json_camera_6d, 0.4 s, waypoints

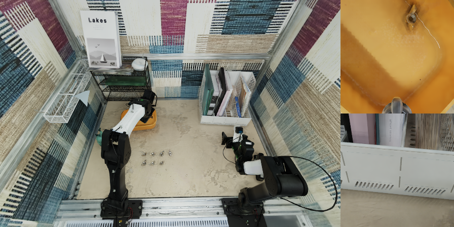R 373 122 929, 0 -60 80, 100 -3 -2, 89. L -155 18 961, -14 23 96, 55 -79 27, 4. Camera 904, 0 -62 -79
{"right": {"position": [0.373, 0.122, 0.929], "rotation": [-0.042, -0.800, -0.599, 0.999, -0.035, -0.024], "gripper": 0.089}, "left": {"position": [-0.155, 0.018, 0.961], "rotation": [-0.824, -0.566, 0.014, 0.549, -0.792, 0.266], "gripper": 0.004}}

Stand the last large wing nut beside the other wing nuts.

{"right": {"position": [0.373, 0.122, 0.929], "rotation": [-0.041, -0.799, -0.599, 0.999, -0.034, -0.024], "gripper": 0.089}, "left": {"position": [-0.166, 0.142, 0.868], "rotation": [-0.887, -0.461, -0.036, 0.434, -0.856, 0.281], "gripper": 0.000}}
